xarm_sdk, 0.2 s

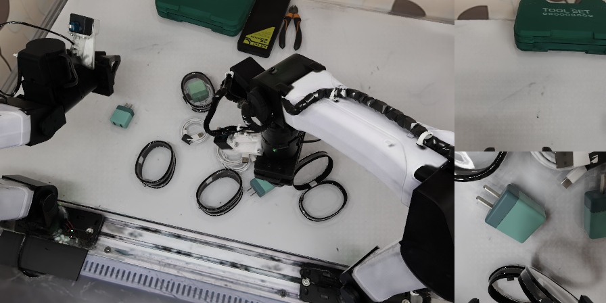R 181 -123 98, 1 -15 -99, 100 -7 2, 61. L 339 274 120, 90 -8 -42, -8 -100 1, 27. Camera -85 -81 698, 42 10 -90, 22 -98 0
right.set_servo_cartesian([181.5, -122.5, 98.0, 178.6, 8.5, 85.6])
right.set_gripper_position(558)
left.set_servo_cartesian([339.3, 274.3, 120.2, 178.7, -65.0, -3.6])
left.set_gripper_position(249)

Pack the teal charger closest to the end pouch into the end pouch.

right.set_servo_cartesian([176.5, -107.0, 96.0, 179.4, 3.4, 100.0])
right.set_gripper_position(562)
left.set_servo_cartesian([339.4, 274.2, 120.4, 178.7, -65.1, -3.5])
left.set_gripper_position(255)
